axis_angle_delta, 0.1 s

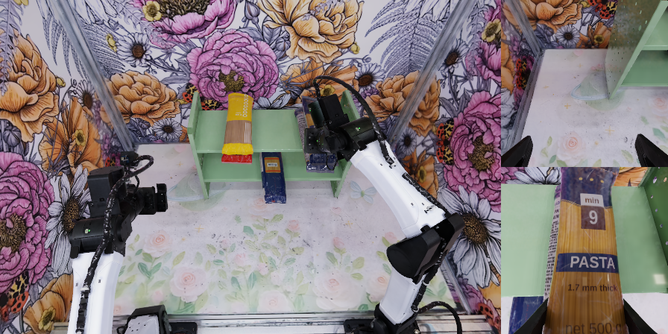R 439 -149 322, 71 -5 -71, -3 -100 3, 57. L 288 325 306, 82 1 -57, 0 -100 -1, 94. Camera -138 57 894, 64 -1 -77, -2 -100 0

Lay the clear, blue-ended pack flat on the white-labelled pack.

right position: 0.1 0.7 0.1; rotation: 0.69 0.02 0.72 2.8; gripper: 1.6
left position: 0.0 0.0 0.0; gripper: 9.4
